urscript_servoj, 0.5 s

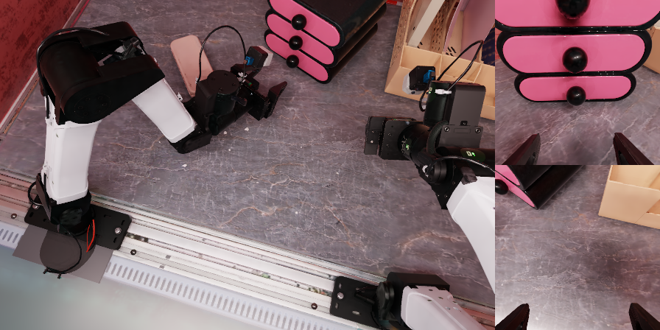R joints 13 62 40 -27 -1 0, 295 -237 124, 64 15 -76, 23 -97 0, 85. L joints -40 120 41 66 -15 -3, 395 20 58, 88 -43 -23, -44 -90 -1, 64. Camera -89 -65 704, 39 11 -92, 27 -96 0
servoj([0.2234, 1.0754, 0.6895, -0.4664, -0.0215, -0.0066]) # right
rq_move(12) # right
servoj([-0.6997, 2.0954, 0.7111, 1.1474, -0.2545, -0.0561]) # left
rq_move(75) # left

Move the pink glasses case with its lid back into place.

rq_move(15) # right
servoj([-0.7038, 2.0734, 0.7010, 1.1466, -0.2657, -0.0613]) # left
rq_move(74) # left
